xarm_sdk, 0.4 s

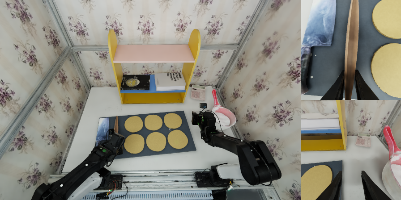R 372 -267 125, 92 -1 -38, -2 -100 -1, 42. L 185 263 40, 53 10 -84, 17 -99 -1, 22. Camera -149 57 874, 65 -2 -76, -2 -100 1
right.set_servo_cartesian([372.1, -266.8, 124.9, -178.5, -67.4, -2.4])
right.set_gripper_position(400)
left.set_servo_cartesian([185.5, 262.9, 39.7, -179.2, -32.4, 9.2])
left.set_gripper_position(204)

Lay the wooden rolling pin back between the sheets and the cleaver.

right.set_servo_cartesian([373.0, -266.2, 127.8, -178.1, -68.0, -2.5])
right.set_gripper_position(396)
left.set_servo_cartesian([189.7, 262.7, 42.7, -179.7, -33.9, 9.8])
left.set_gripper_position(0)
